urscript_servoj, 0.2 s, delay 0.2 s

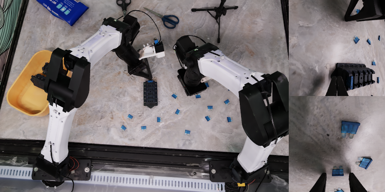R joints 28 110 72 -53 -1 95, 296 -143 17, -2 0 -100, -92 -39 2, 35. L joints -26 138 108 -67 44 49, 340 4 32, -37 -58 -72, -84 -12 53, 0. Camera -2 -5 845, 31 3 -95, 1 -100 -3
servoj([0.4870, 1.9279, 1.2564, -0.9248, -0.0147, 1.6548]) # right
rq_move(155) # right
servoj([-0.4571, 2.4074, 1.8896, -1.1670, 0.7664, 0.8535]) # left
rq_move(255) # left

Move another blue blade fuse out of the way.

servoj([0.4856, 1.9272, 1.2464, -0.9116, -0.0097, 1.6435]) # right
rq_move(153) # right
